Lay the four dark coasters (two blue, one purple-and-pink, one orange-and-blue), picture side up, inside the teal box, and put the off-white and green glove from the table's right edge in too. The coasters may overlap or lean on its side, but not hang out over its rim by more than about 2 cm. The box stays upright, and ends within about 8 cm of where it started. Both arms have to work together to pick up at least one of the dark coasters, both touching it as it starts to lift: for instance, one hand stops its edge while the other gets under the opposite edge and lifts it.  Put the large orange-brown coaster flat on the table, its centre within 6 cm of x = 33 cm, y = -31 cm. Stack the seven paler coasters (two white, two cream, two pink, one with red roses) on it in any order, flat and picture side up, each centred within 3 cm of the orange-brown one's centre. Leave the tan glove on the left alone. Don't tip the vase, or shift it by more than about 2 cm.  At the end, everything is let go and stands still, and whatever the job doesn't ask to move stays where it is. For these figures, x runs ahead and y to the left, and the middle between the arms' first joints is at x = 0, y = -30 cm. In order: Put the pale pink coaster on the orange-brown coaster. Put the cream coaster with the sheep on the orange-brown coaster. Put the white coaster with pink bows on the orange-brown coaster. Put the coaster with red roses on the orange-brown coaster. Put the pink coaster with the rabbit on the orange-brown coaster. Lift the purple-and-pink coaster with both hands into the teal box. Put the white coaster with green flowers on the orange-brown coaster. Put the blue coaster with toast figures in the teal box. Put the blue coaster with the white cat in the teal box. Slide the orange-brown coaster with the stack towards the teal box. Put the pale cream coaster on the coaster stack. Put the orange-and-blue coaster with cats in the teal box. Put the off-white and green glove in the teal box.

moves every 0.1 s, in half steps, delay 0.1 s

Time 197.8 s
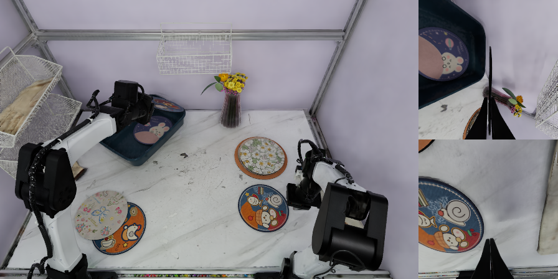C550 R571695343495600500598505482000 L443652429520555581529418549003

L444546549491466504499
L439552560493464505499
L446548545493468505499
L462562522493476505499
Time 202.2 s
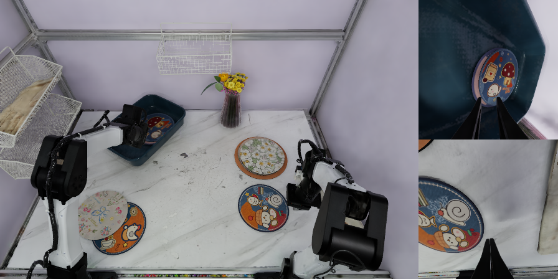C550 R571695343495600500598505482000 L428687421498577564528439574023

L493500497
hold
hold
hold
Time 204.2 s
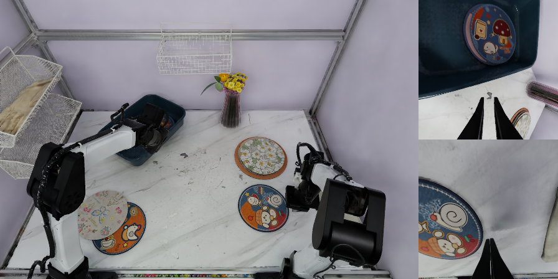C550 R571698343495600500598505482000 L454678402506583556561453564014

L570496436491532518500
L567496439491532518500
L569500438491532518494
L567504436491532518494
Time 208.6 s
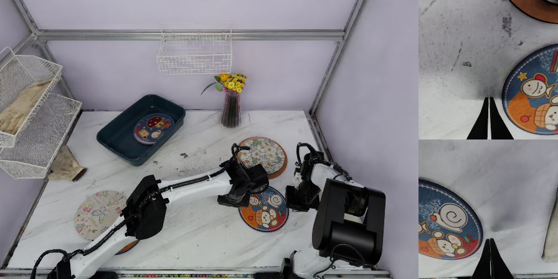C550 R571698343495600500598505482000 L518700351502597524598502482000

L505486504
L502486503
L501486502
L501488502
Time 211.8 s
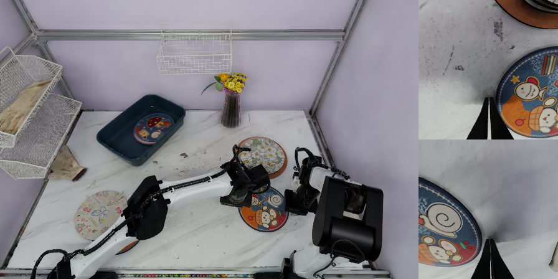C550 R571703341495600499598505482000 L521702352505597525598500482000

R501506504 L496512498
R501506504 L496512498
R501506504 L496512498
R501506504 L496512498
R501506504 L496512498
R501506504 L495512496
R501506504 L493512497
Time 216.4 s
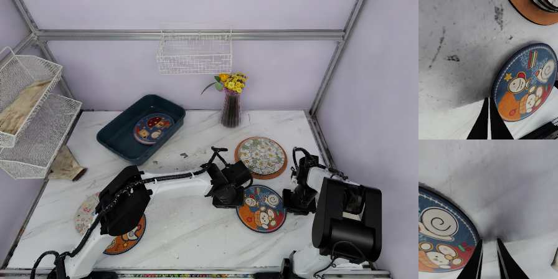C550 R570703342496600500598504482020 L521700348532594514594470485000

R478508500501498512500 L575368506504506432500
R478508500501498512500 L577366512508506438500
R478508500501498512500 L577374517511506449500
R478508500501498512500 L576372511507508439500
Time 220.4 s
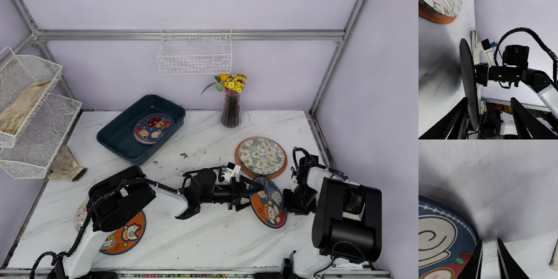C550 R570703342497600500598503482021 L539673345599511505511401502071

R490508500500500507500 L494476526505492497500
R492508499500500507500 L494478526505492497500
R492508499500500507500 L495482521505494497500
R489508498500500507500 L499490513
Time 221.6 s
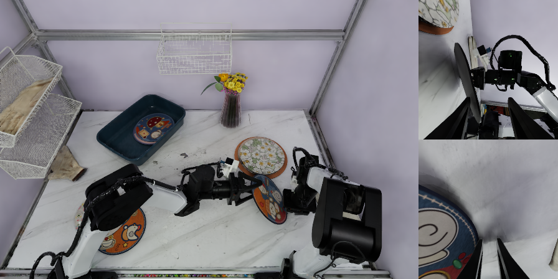C550 R570703342496600501598504482021 L539672349599512509513401499051

R510504498 L491598494504500555477
R506504498 L485592489503502554469
R506504498 L484574487504502548480
R509488499 L489546488505504535482
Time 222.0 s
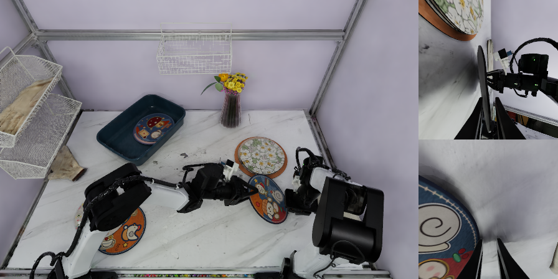C550 R571702342494600501598506482021 L537683350593535511535407496008

R513472498 L495526486504504527493
R522448497 L495512482498506518500
R529424497 L491510477495506518500
R525432497 L490514478493504515500
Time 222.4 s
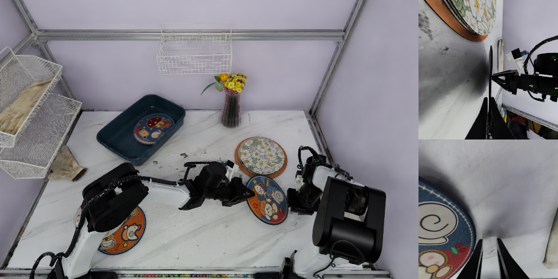C550 R574699342495600500598505481021 L536686350589544511545411494003

R517434493 L490490482494502509499
R510440486 L494464487498502504499
R514434485 L496440491500502500499
R516426489 L498420497504502495499
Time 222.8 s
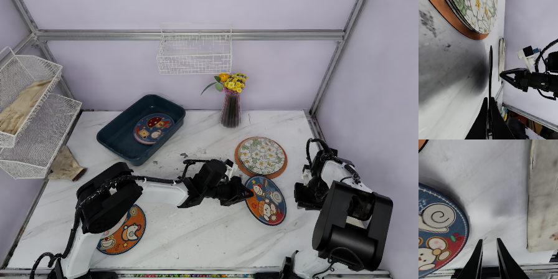C550 R578691342495600501598505482021 L534682349588546510547412495003

R509442489 L500440497
R502462489 L501472494
R498476487 L499502491
R499480491 L498518490495502506499
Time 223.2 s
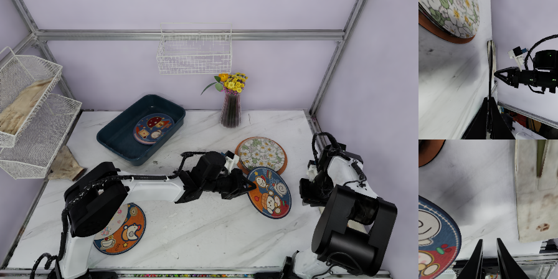C550 R579686342494600500598506482021 L535672350590543511543410492003

R501480494 L499516491495502503499
R502480496 L499512491
R502482499 L500510493
R501488502 L500510493
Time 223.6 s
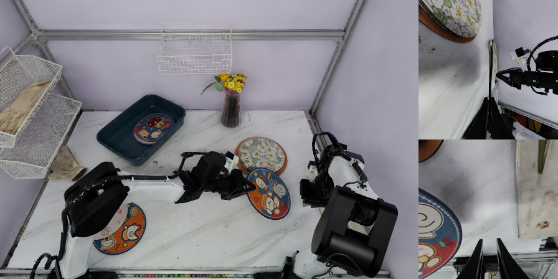C550 R579684341494600500598506483021 L535673349589543511544411492003

R500494500 L500510493
L499508496
L499510496
L498508497
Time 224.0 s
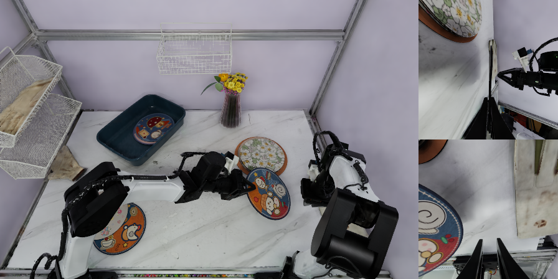C550 R579684341494600500598506483021 L535673349589543511544411493003

L498508497
L499508498
L499508498
L499508498
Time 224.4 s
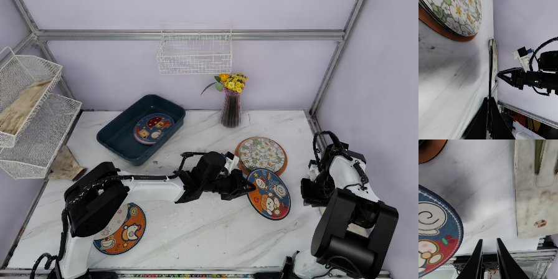C550 R579684341494600500598506483021 L535673349590543510544411493003

L499508498
L499508498
L500506500
L500504500
hold
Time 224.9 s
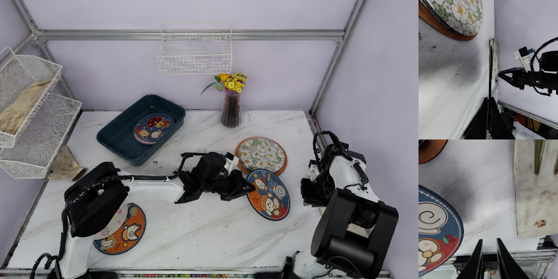C550 R579684341494600501598506483021 L535674349589544510545411494003

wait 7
L483480517500490503499
L465456534500480503499
L436432559498468504499
L411400582500458503499
L406394592503456500499
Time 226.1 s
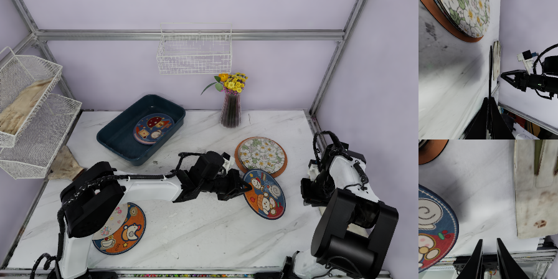C550 R579684341494600501598506483021 L529671353586548516548413501003

L411410586504460499499
L420438570502464503499
L440464547499474506499
L437466546498474504499
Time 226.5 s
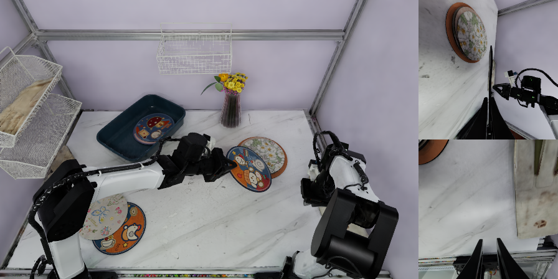C550 R579684341494600501598506483021 L518661365582548532548413508003

L432456552500472503499
L423446564501468502499
L435446553504474499499
L435446553504474499499
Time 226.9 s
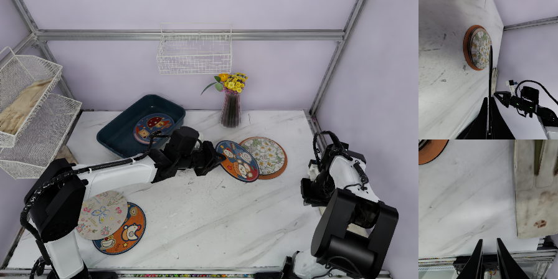C550 R579684341494600501598506483021 L509660373576552540549415516003

L434446556504472499499
L425442564504468499499
L437440556506474498499
L437434556508474497499
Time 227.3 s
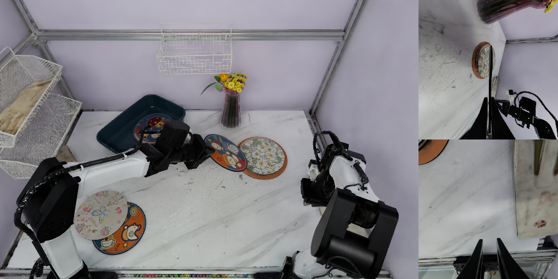C550 R579684341494600501598506483021 L499660380569555547549416524003

L435430557508472497499
L425430567509468499499
L437432556510474498499
L436436555510474498499
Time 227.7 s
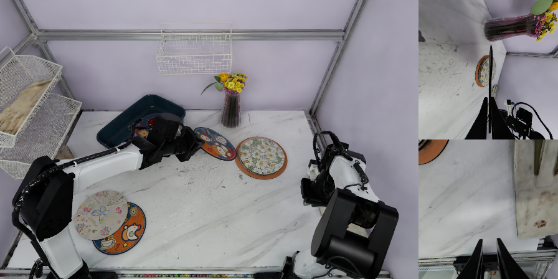C550 R579684341494600501598506483021 L491658389562556555547417530003

L432438557509472499499
L424436565509468499499
L437438556509474499499
L434448556507474500499
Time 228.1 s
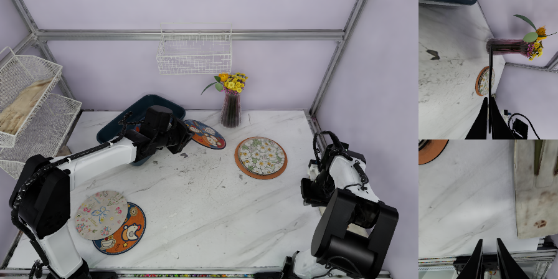C550 R579684341494600501598506483021 L482655397555556562544417535003

L431458555506472501499
L421464565504468502499
L434470556504472502499
L435480557502472503499
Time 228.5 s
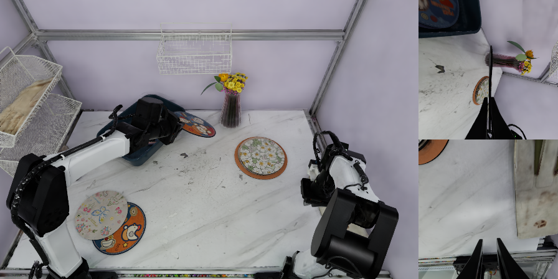C550 R579684341494600501598506483021 L473652405547555569540417539003

L432486557501472504499
L422486567501470504499
L431482555502474503499
L431482555503472505499
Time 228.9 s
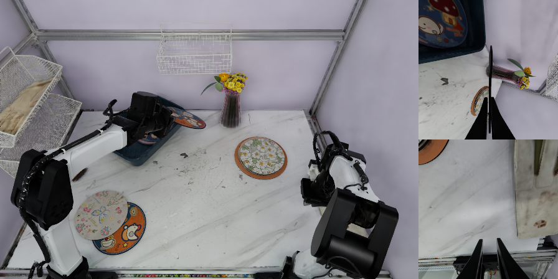C550 R579684341494600501598506483021 L464653413538557573537418544003

L431486555503472505499
L422488567503468505499
L430488554502472503499
L427492553502472503499
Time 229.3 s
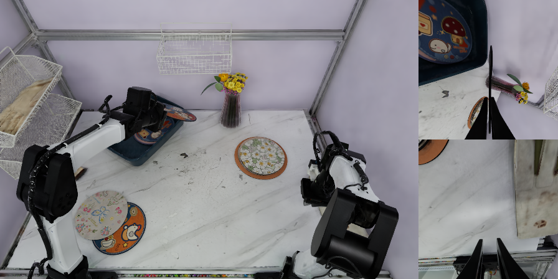C550 R579684341494600501598506483021 L455654421528558577533419549003

L427492553502470503499
L420494563503468505499
L432494552503472505499
L429502549502472506499
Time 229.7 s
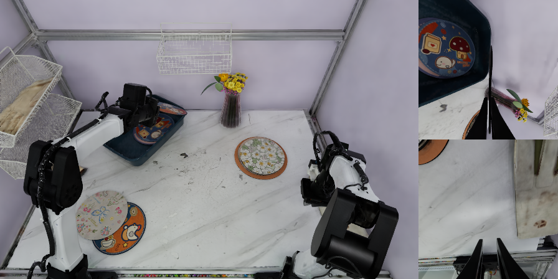C550 R579684341494600501598506483021 L446657429518558579528420553003

L429508549501470504499
L422514557502466506499
L432508545501472504499
L449520525502480503499
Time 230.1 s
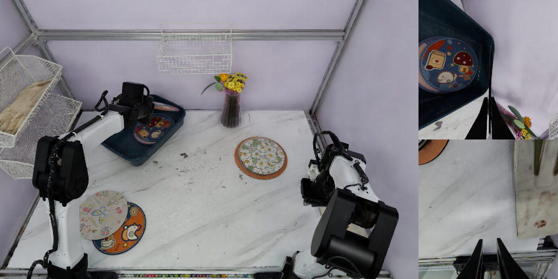C550 R579684341494600501598506483021 L439662436508560580523421557003

L469528512504486502499
L481542508507490503499
L483558507504492502499
L484564509504492502499
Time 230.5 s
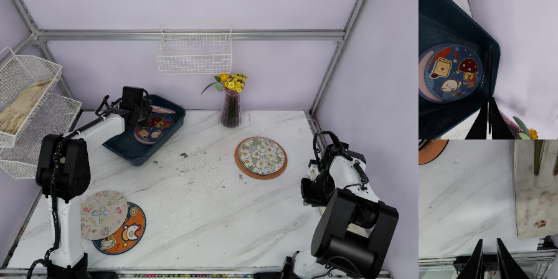C550 R579684341494600501598506483021 L437670436506561579522422558003

L485560510507494503499
L486538512508494501499
L485520513508494501499
L486508512505494504514
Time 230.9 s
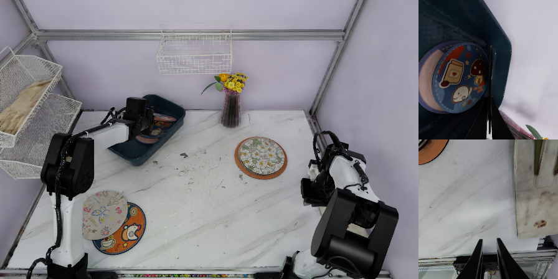C550 R579684341494600501598506483021 L437678437506559581521420557003

L485508510501494504513
L476524487491494509513
L470538467482494513500
L466552455476494514500
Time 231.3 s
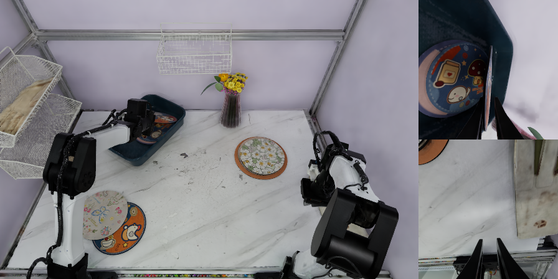C550 R579684341494600501598506483021 L437681436506561579521422559017

L465556449471494515500
L466546455473496517506
L465542461474496516506
L470538475479496515506
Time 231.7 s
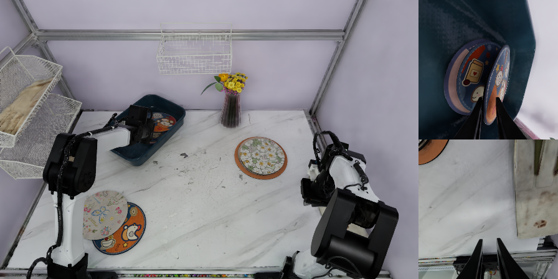C550 R579684341494600501598506483021 L435690430503571570525431569023

L473538485483496514500
L471532479488496514500
L468522471491496511500
L461514451486496512500
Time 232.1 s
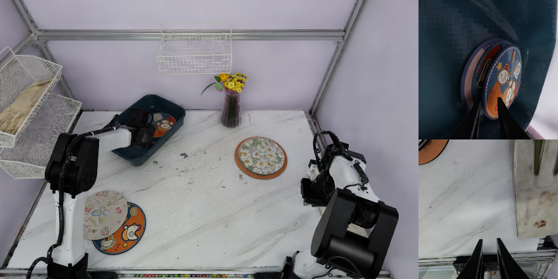C550 R579684341494600501598506483021 L433697426501576565527437573026

L458508437484496511500
L458506439482496513500
L467458467491496509500
L479404495502496506500
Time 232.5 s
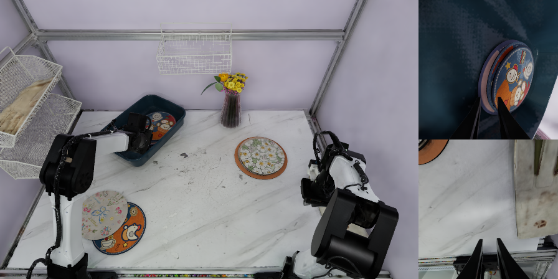C550 R579684341494600501598506483021 L431698421499578562527440575026

L480410499502496506500
L483416507508496504500
L482440503506496505500
L481464497502496506500
